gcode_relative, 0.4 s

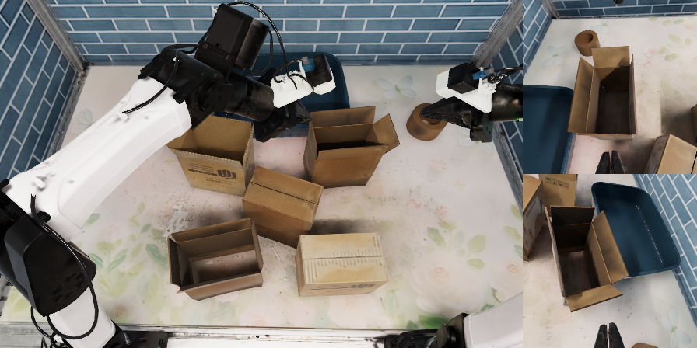R 381 -272 246, 34 72 -60, 93 -19 30, 0. L 360 -46 256, 20 -75 -63, -98 -15 -13, 0. Camera -2 10 715, 48 3 -88, 2 -100 -2

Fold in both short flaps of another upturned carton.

T1 G91 G1 X0.8 Y-0.9 Z-1.8 A0.0 B0.0 C0.2 S0.0
T2 G91 G1 X0.0 Y0.4 Z-1.4 A0.1 B0.1 C0.0 S0.0
